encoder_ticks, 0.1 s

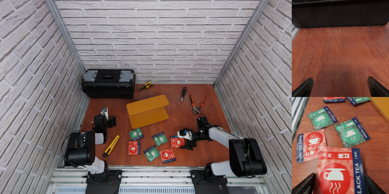R joints 5 82 33 -36 -47 -81, 200 -166 51, 1 73 -68, 100 -3 -2, 78. L joints 8 90 22 38 2 6, 374 346 58, 86 8 -51, 5 -100 -7, 89. Camera -115 62 931, 61 0 -79, 0 -100 0
2105,2980,2425,1644,1512,1122,78,2135,3067,2293,2484,2069,2120,89

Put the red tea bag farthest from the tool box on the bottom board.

2105,2980,2425,1644,1511,1124,73,2135,3067,2293,2484,2069,2120,89
